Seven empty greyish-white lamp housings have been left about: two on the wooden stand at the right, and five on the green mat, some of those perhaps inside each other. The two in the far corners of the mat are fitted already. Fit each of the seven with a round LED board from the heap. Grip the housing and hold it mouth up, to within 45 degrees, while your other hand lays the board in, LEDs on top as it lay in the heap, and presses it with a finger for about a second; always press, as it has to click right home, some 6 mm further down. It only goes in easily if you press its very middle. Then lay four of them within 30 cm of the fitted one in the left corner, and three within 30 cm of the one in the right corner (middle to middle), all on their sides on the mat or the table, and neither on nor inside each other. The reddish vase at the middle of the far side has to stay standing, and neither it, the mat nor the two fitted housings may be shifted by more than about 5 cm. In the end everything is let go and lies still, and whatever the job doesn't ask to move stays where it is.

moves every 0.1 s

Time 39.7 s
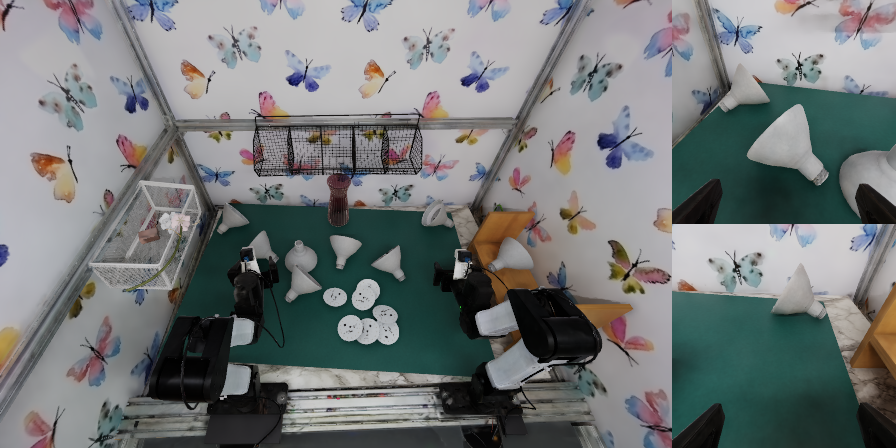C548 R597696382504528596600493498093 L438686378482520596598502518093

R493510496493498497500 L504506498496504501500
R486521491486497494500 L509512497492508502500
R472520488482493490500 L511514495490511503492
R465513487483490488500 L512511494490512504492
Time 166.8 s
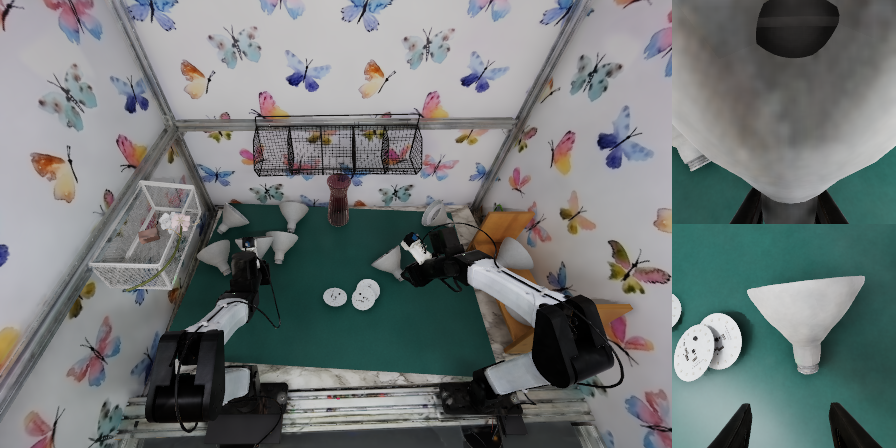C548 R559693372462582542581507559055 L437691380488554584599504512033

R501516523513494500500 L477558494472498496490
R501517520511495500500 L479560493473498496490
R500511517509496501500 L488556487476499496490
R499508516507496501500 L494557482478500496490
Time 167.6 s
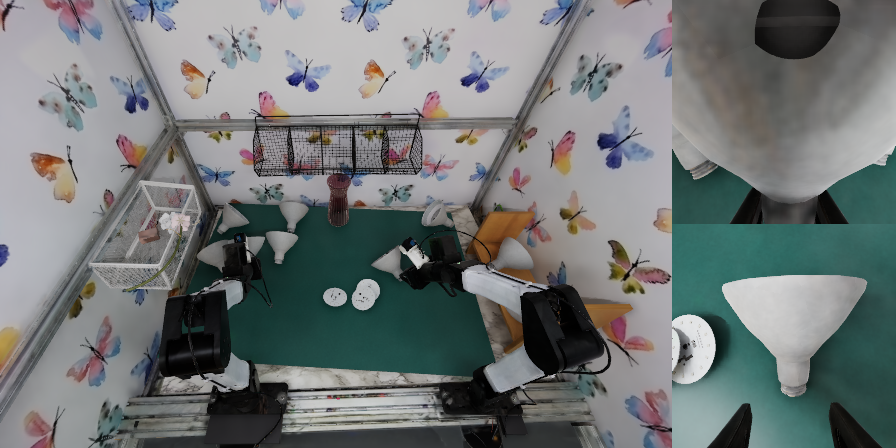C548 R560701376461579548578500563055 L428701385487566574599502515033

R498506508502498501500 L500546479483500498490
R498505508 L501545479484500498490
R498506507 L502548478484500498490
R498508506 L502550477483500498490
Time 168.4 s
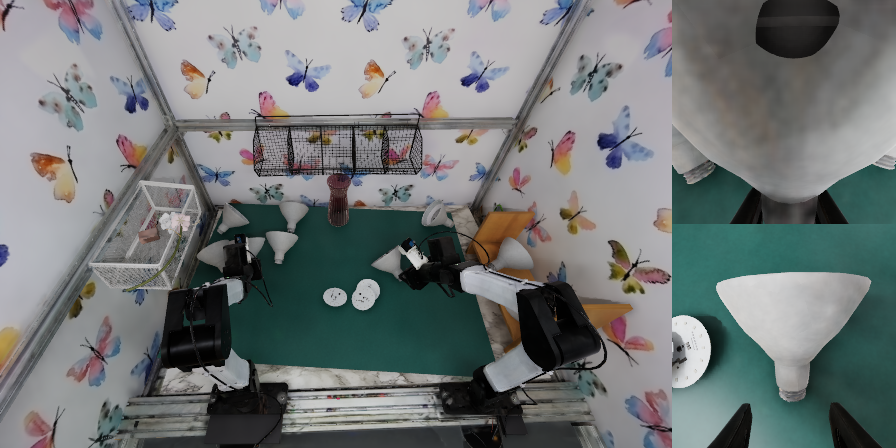C548 R560703377461578549578500563055 L428703386487566574599502515033

R499504505 L502547472483500498490
R499504505 L502547472482500498490
R499504504 L503548472482500498490
R499501503 L502544473483500498490
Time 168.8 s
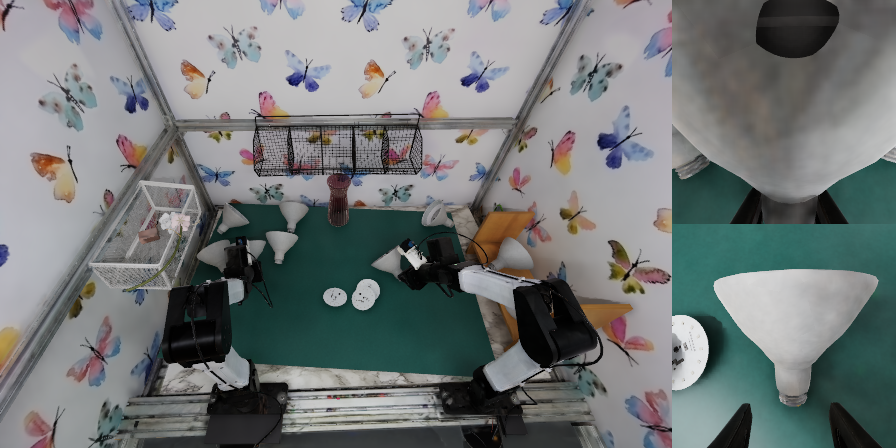C548 R559704378460578548577500564055 L428708384488570571599502515033

R500499503 L502534476486500498490
L501518485492500499490
L500506494497500499490
hold
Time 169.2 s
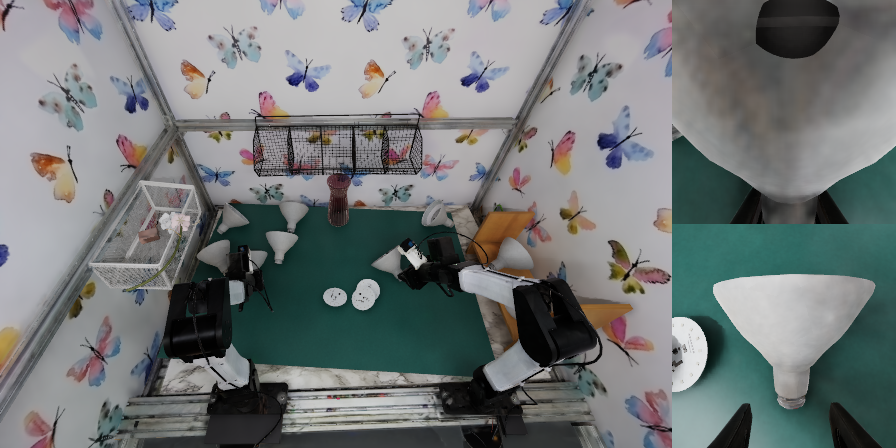C548 R559704378459577549577500564055 L428714379489576564599502515033

hold
hold
L501500501500500500520
L501500501500500500520
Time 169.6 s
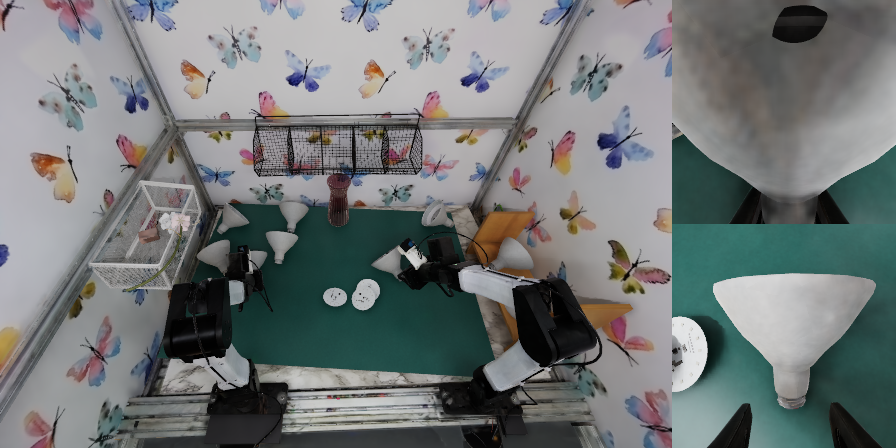C548 R559704378459577549577500564055 L428714379489577563599502515042

L502498491497500500519
L503496482493500499500
L505486473491500499500
L507475468491501500500
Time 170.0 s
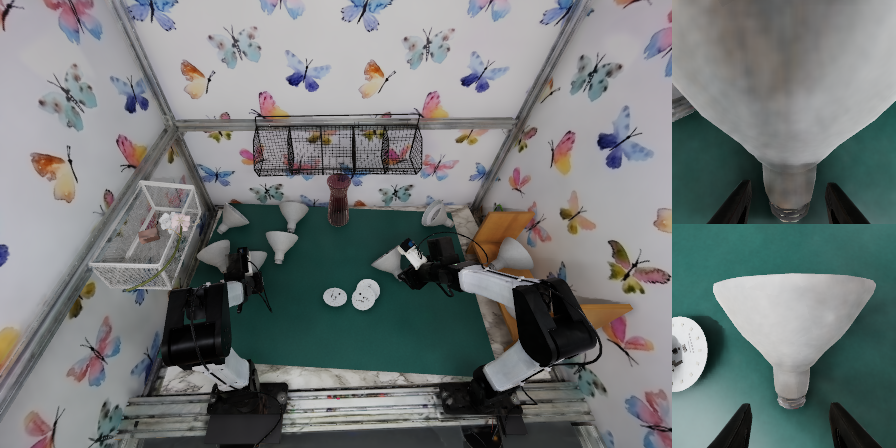C548 R559704378459577549577500564055 L429713374489580559599502515052

L517468471488503500512
L527468475485506500512
L538475482482509500517
L542482482481509500511
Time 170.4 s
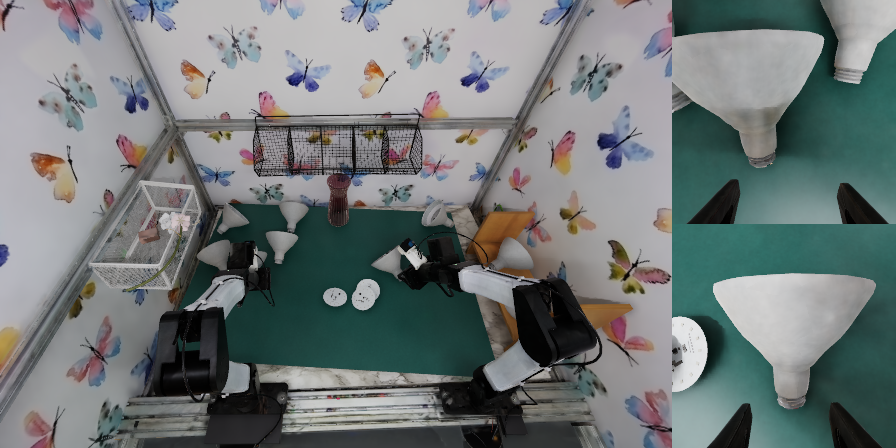C548 R559704378459577549577500564055 L438702371495585552600502505071

L535490481482506501506
L533494481482505501511
L534498483481505502510
L535498486482505502506
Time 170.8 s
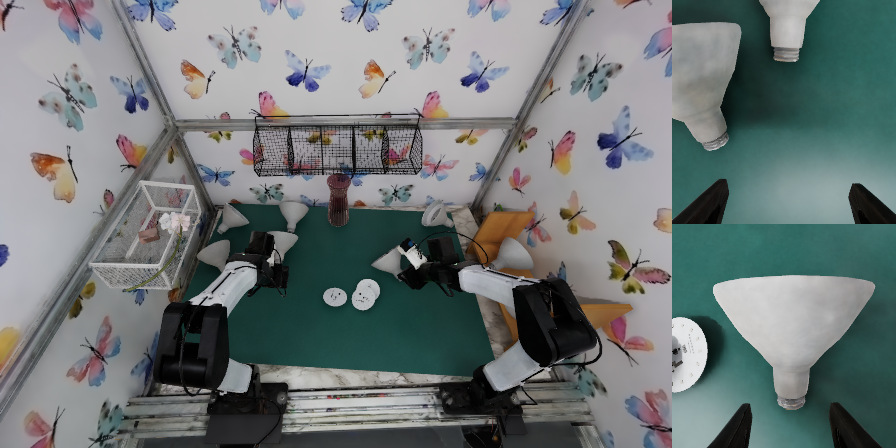C548 R559704378459577549577500564055 L452699368501592539600502494084

L537497488483506502509
L537496488483505502509
L538496488483506502505
L540497487483506502500
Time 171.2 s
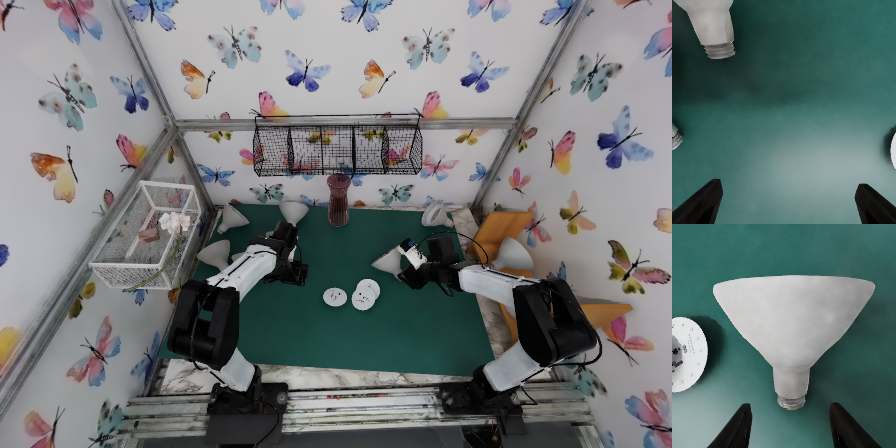C548 R559704378459577549577500564055 L465698368503597526599501484092

L540498485483506502500
L540498484483506502500
L540499483482507503500
L540499483482507503500
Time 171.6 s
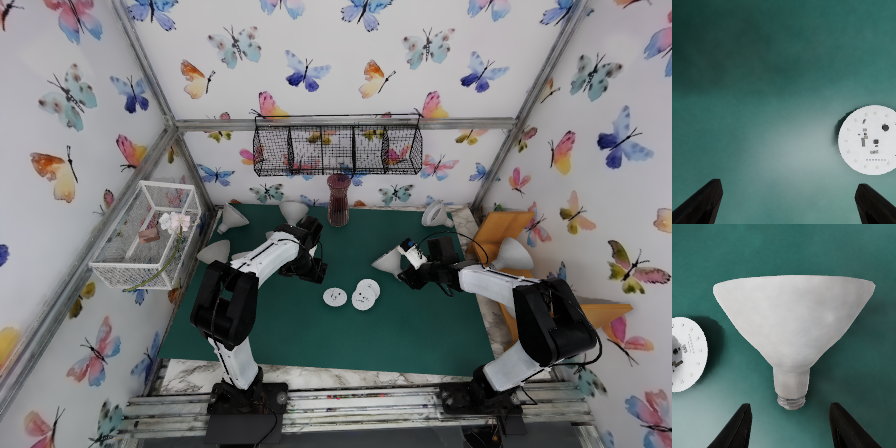C548 R559704378459577549577500564055 L480698368504599513597499474092

L540500482482507503500
L538504482482508503500
L535506483483507503500
L529507484485506504500
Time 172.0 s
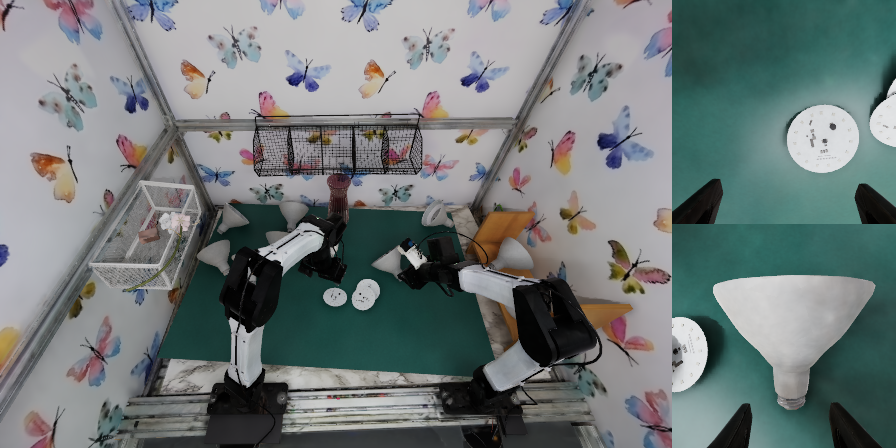C548 R559704378459577549577500564055 L494699367505600500593496465092

L519505485487504504500
L513505486489503504500
L509506489491502503500
L508508490492502503500
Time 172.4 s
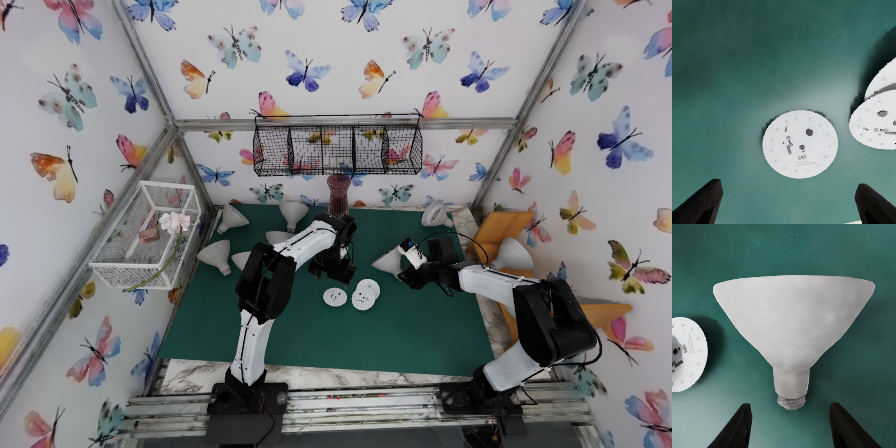C548 R559704378459577549577500564055 L500702367504600493592494461092

L507508490492503503500
L506507491493502503500
L504504491494502503500
L500503489495502503500
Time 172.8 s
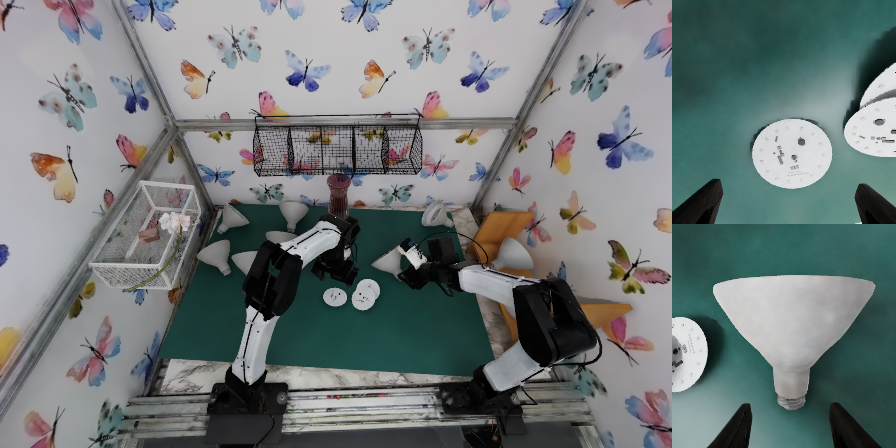C548 R559704378459577549577500564055 L502705367503599490592493460092

L498504488495501504500
L497506486495501504500
L496507486495501504500
L496507487495501504500
L496506488495501504500
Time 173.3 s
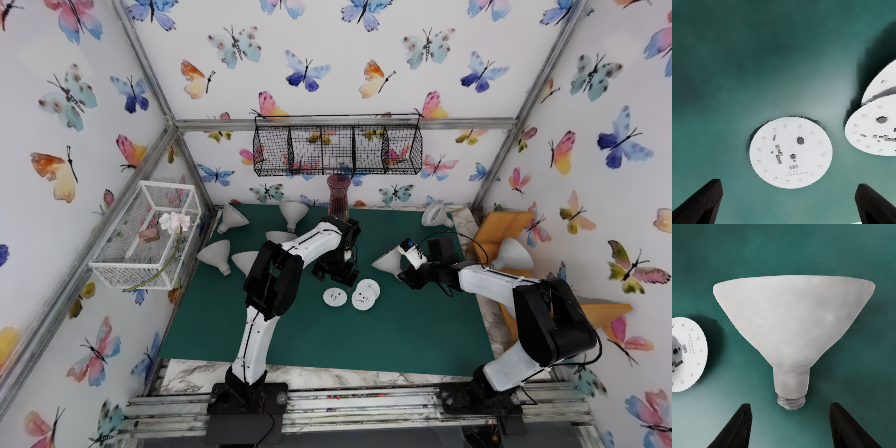C548 R559704378459577549577500564055 L502705366503599489591493460092

L497504490496501503500
L497504490496501503500
L497504490496501503500
L497505490496501503500
L497504490496500503500
L497504491496500503500
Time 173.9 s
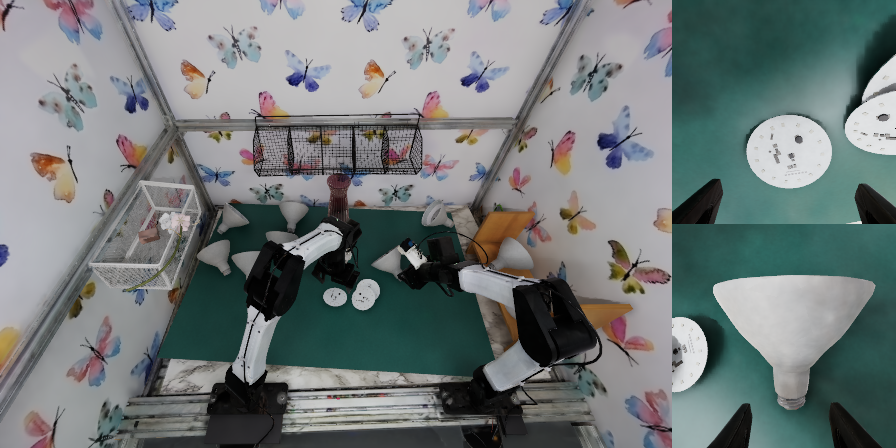C548 R559704378459577549577500564055 L502706364501599487591493459092

L497502494497500502500
L497500496
L498499498
hold
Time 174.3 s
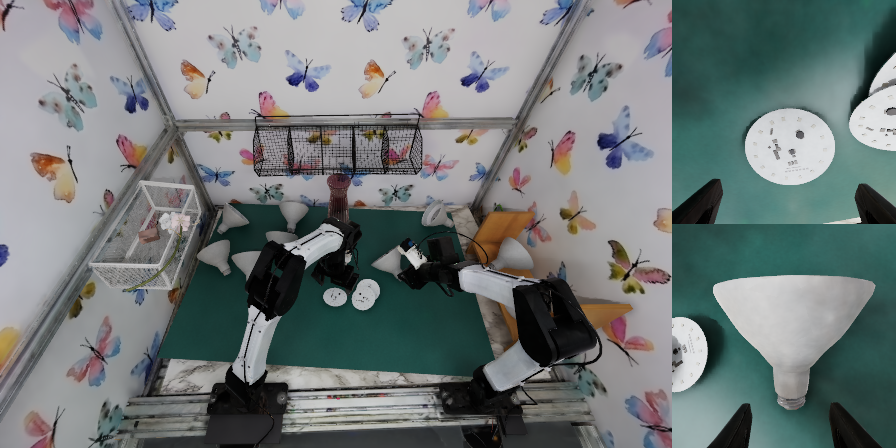C548 R559704378459577549577500564055 L501707363500599485591494459092

hold
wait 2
R498505502 L501504500501496501500
R497510505 L501508499502493501500
R495516509 L502513499502492501500
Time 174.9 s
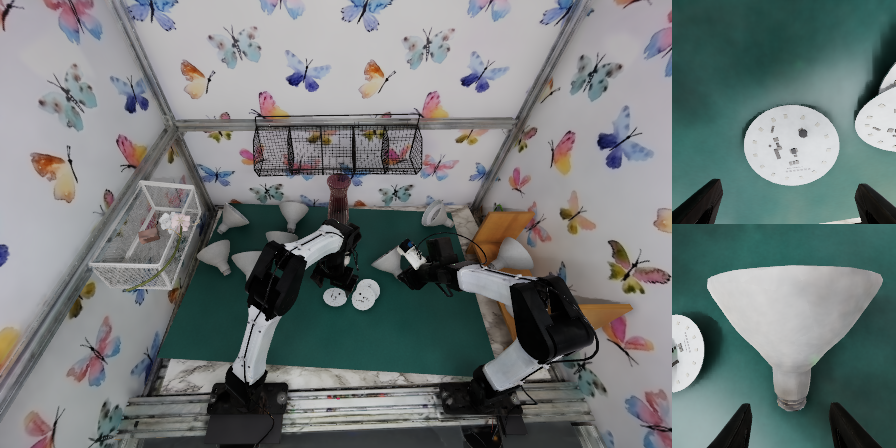C548 R559706378460578547577501564055 L500709361498599483592495462092

R495516512 L504515501504491501500
R495509511 L506509505505493500500
R494505511504500501500 L506509506505495499500
R494503511504500501500 L505508507505497499500
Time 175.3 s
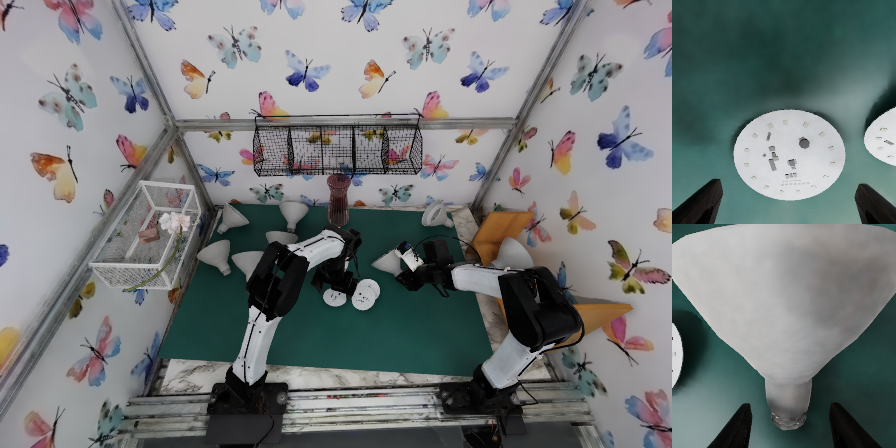C548 R559711381460579547577501564055 L501712360498599483595496468092

R493504510503500501500 L504508506504499499500
R493505507 L504507506504499499500
R493504506 L504506506504500499500
R493504506 L503508505504500499500
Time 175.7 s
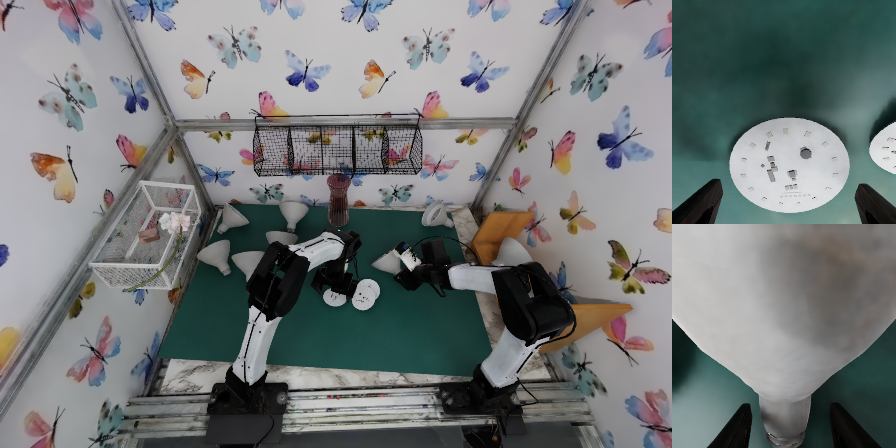C548 R558714382460579547577500564055 L501714360499599484595496469092

R493504506 L503507505503500499500
R494503505 L504507505503500499500
R494502505 L504505506504500499500
R495500504 L504505506503500500500
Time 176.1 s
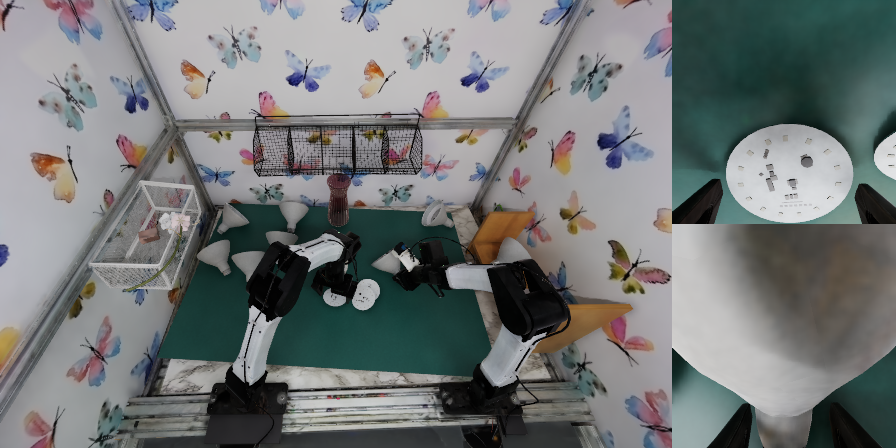C548 R557716383460579547577500564055 L501716360499599484595496468092

R495499503 L503504505
R495498502 L503502506
R495498502 L503502506503500499500
R496499501 L503502506503500499500
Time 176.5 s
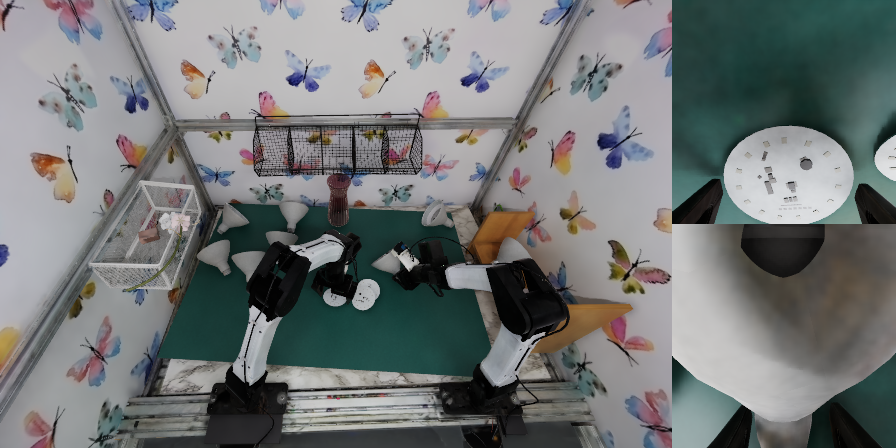C548 R557716384460578548577500564055 L501716360499599485595496468092

R496499501 L503502505
R497499500 L501502503
R498500500 L500501502
hold
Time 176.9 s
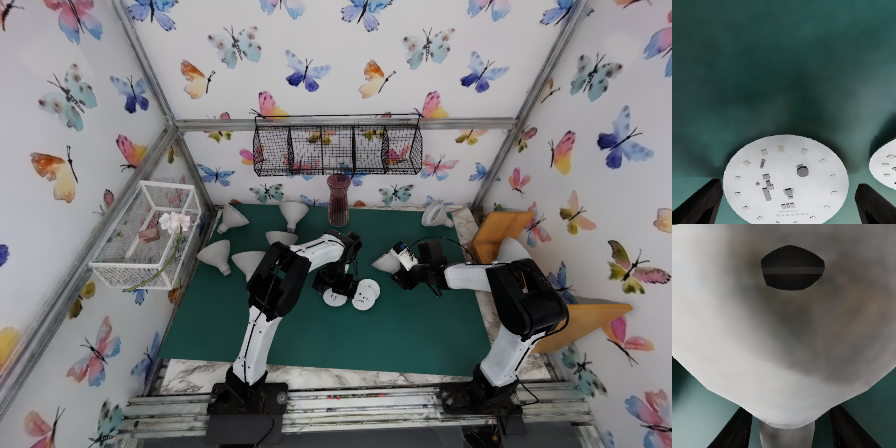C548 R556715384459577549577500564055 L502717361500599487595496468092

hold
hold
hold
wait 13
R500501499500500500460 L500500500500500500479
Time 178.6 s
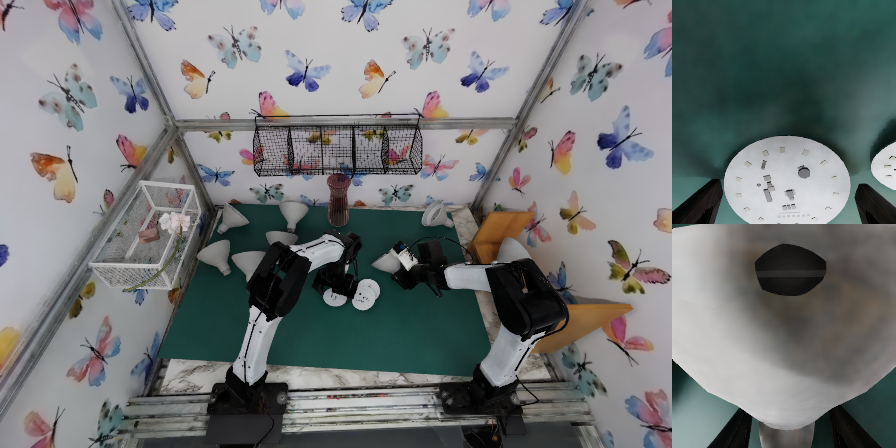C548 R556715384459577549577500564046 L502717361500599487595496468088

R500501499500500500460 L500500500500500500479
R501492501501501500463 L499492498498499501488
R501483503502501501466 L498483495497499501493
R494467510509502503466 L495469498497497499493
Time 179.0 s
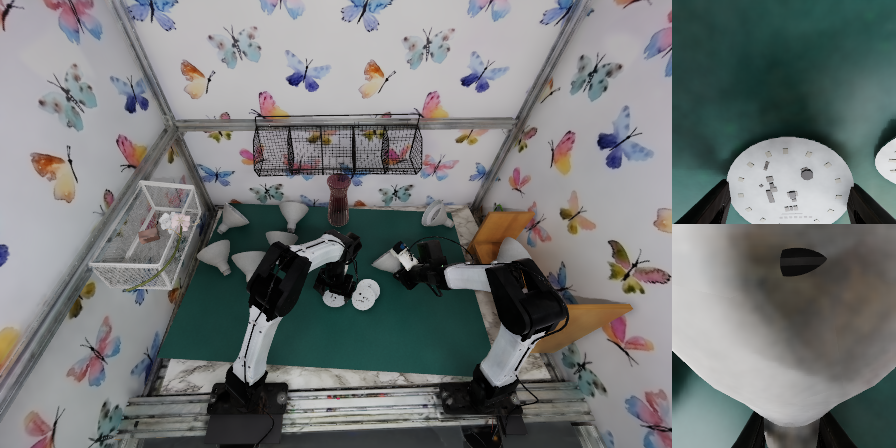C548 R556715384460578549577500564034 L501716360498599484595497468078

R487451517516503505466 L494456504499494496493
R475447520521503506490 L489447508501492494490
R467450522523502507490 L484441511502489491490
R466459520523502508490 L482438510503489490490
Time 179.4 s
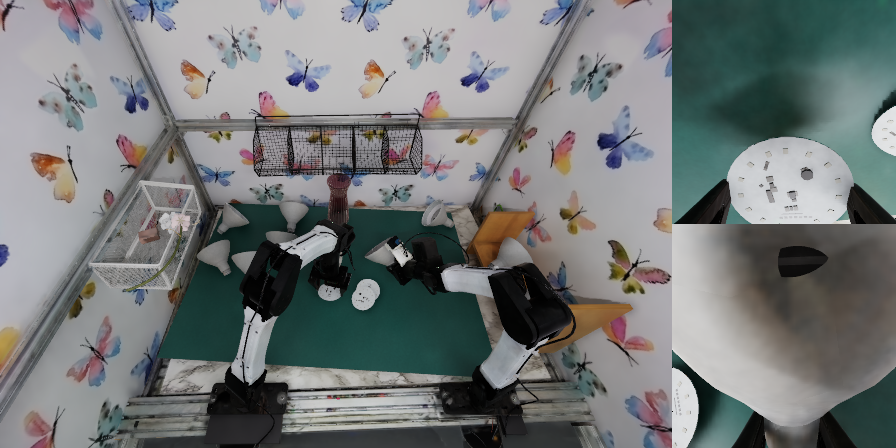C548 R548706387457569559577494564034 L496706362502599483597494476078

R466467518522503508490 L482439509503489490504
R465471519521503509490 L482441507503490490500
R464474519521503509490 L482444506503491490490
R462477516520503509490 L480444506504490490490
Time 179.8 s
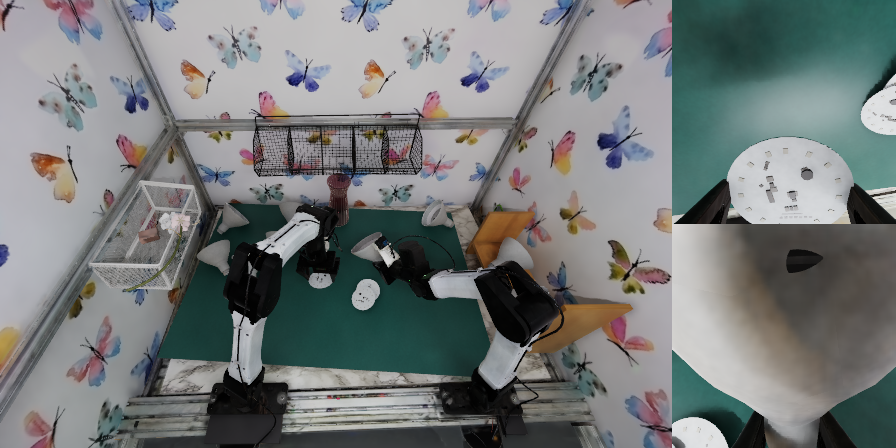C548 R535703389453556568576488564034 L489694365510598485598488487078

R461476513521503510490 L480443507504490489490
R461474511521503511490 L480444507505490489504
R461476505521503511490 L483447508506490489500
R462478500520503511490 L485450508506491489490
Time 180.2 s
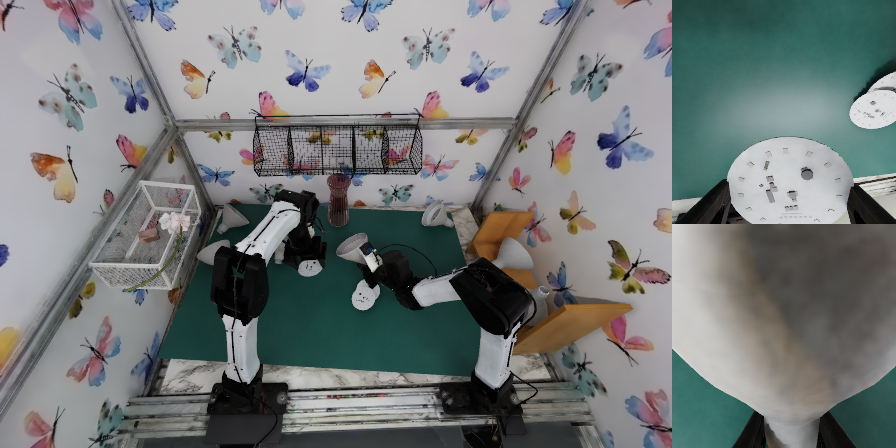C548 R522703388449544574576482563034 L482682369518598490598482499078

R461479496519503512490 L487452508506491489490
R475479500515503510490 L493461505506494491490
R477479498514503511490 L496467505505494492504
R475478495514503512490 L500470506505493492500
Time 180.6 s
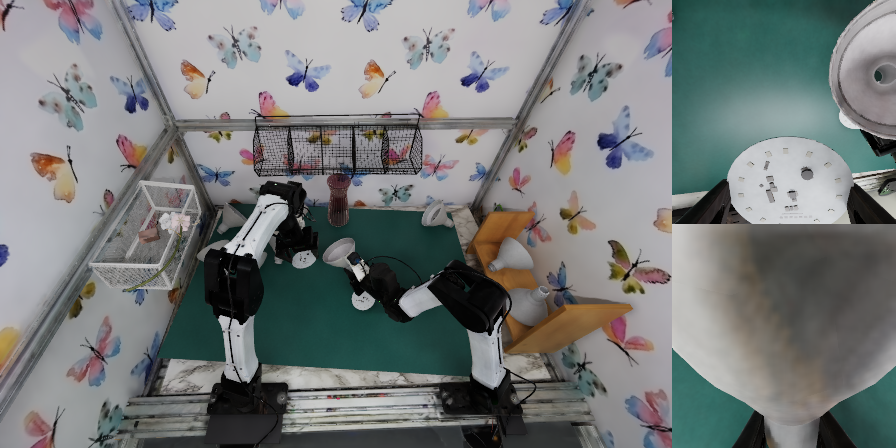C548 R512704384446534577576480562034 L478676372524597493597476506078

R469481490515502512490 L500469511506492491490
R462486484513500512490 L502477513505491491490
R464484487513500512490 L504485511503493492490
R468479494512501513490 L508491509502494493504
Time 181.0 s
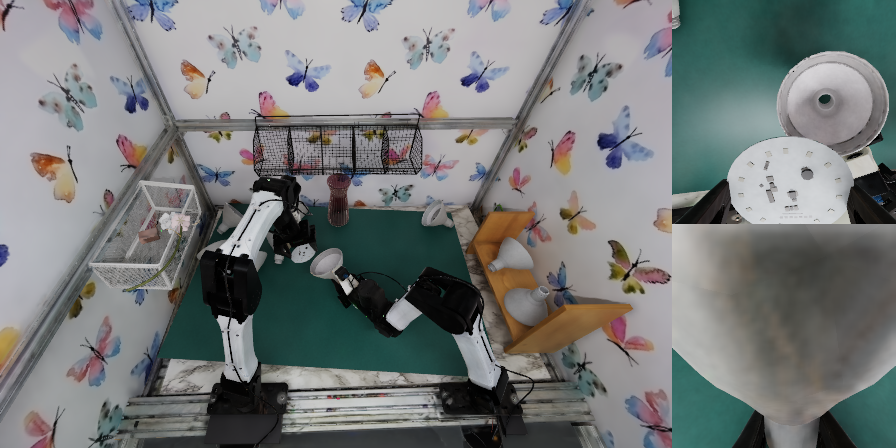C548 R500708376441526577574478564034 L478672374529596496595472513078

R474475498511501513490 L509493510502495494500
R484474503509502511490 L507494510503496495490
R486476503508502510490 L508497510503497495490
R486477504507502509490 L509499509503498495490
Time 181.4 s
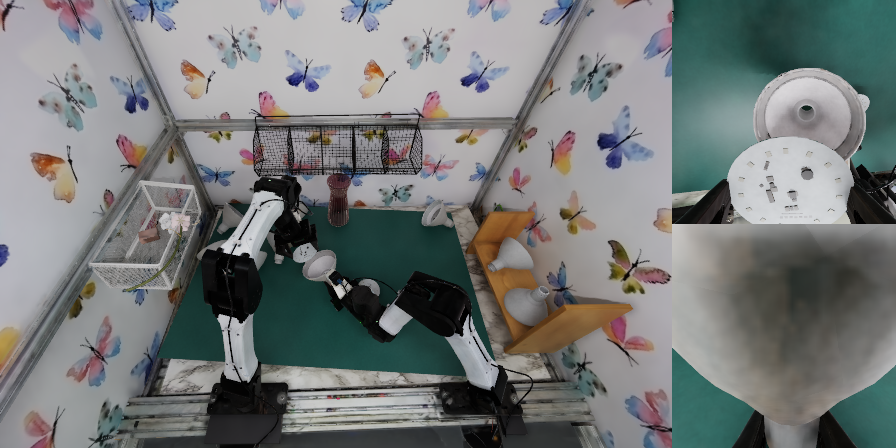C548 R495707374440520577574478563034 L479673375531595497594470516078

R484480503507501509490 L510501507502499495504
R485482501506501508490 L509503505501499496500
R487482502506501508490 L508504505501499496490
R492482504505501507490 L507501504501499496490
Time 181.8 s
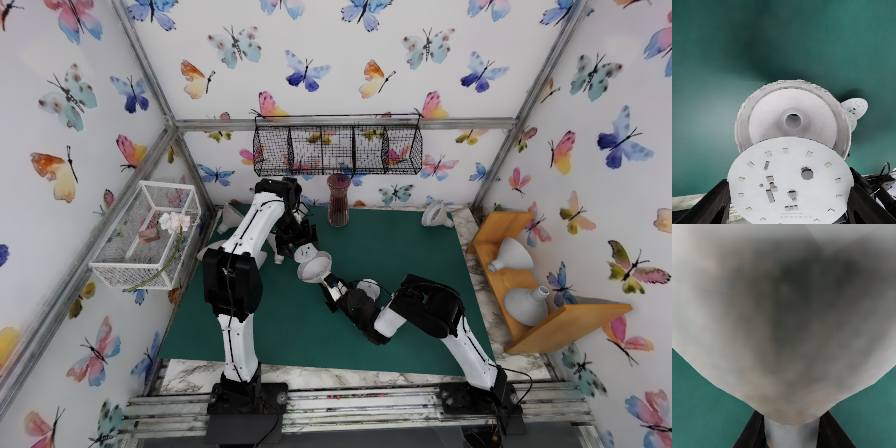C548 R491707372438516577574479564034 L479675376531595497594470518078

R495481505505502506490 L508501503501500496490
R497481506504502506490 L508502501501500497504
R497482506504502506490 L508504500501501497500
R497482506504501506490 L508503500501501497490
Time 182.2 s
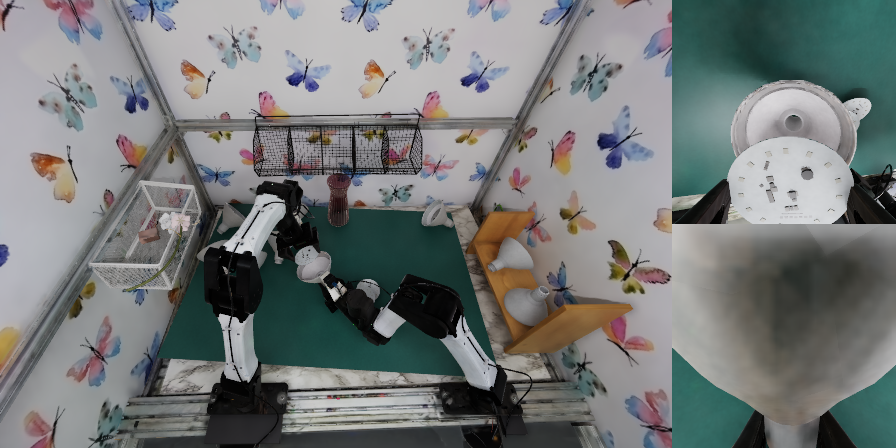C548 R490706372438516577574479564034 L480677375531595495594470519078

R497482506504501506490 L508498502502501497490
R497484505504501505490 L507495503503500497490
R499489503502501503490 L507494503503500497504
R501495502 L506494503503500497500
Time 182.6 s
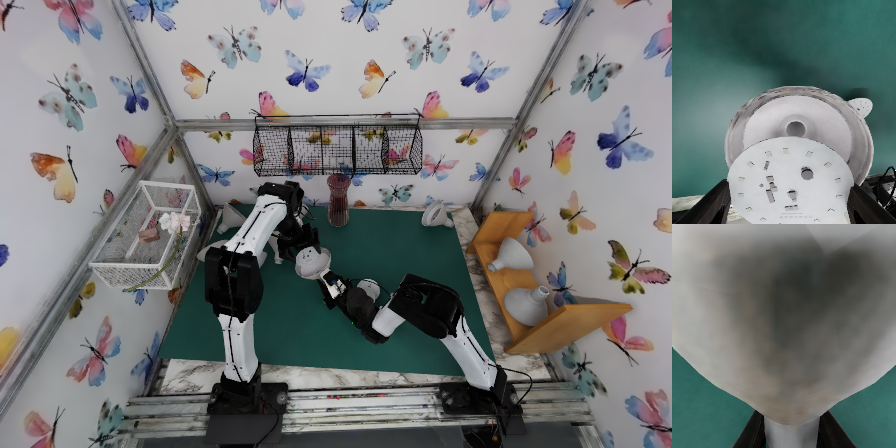C548 R489703373438510578576480562034 L480678375531595495594470519078

R501498501 L506494503503500497490
L505495502502500497490
L504495501502500498490
L502495500501500498504
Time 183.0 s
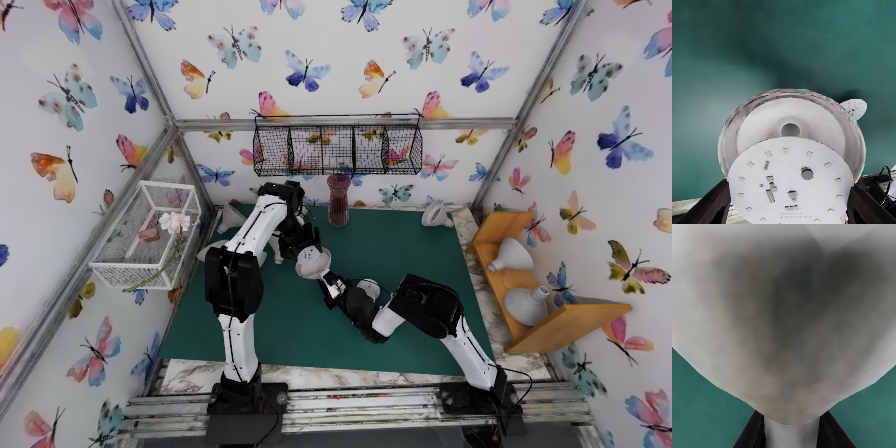C548 R489702374438510578576480562034 L481678376533594496593468519078

L501496500
L500496500501500499490
L499496500
L499497500
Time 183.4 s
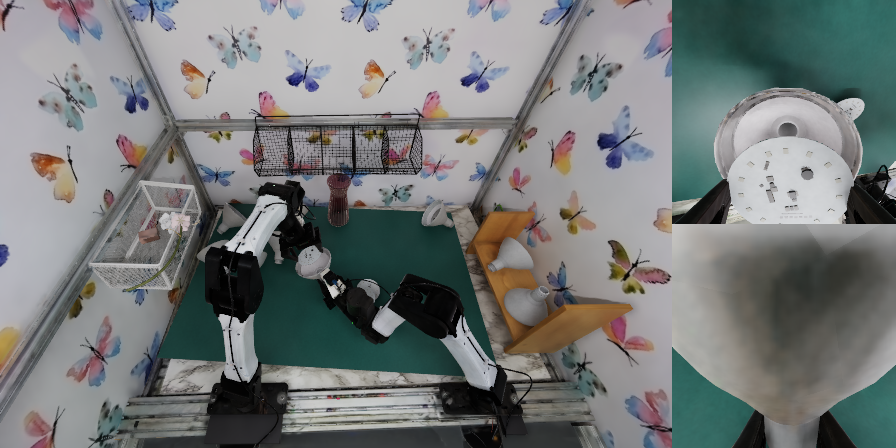C548 R489702374438510578576480562034 L482677376534594496593467519078

L499497500501500500504
L501503499
L503509499500500499490
L506517497
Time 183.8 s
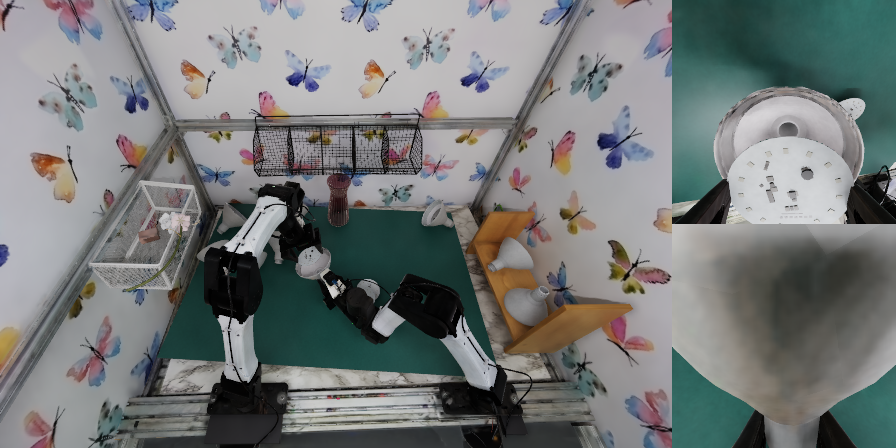C548 R489703374438511578576480562034 L482679375534594496593467519078

L509522498499501499490
R500498500 L510520499499501499504
R500498500 L510516501
R500497500 L507511502501500499490
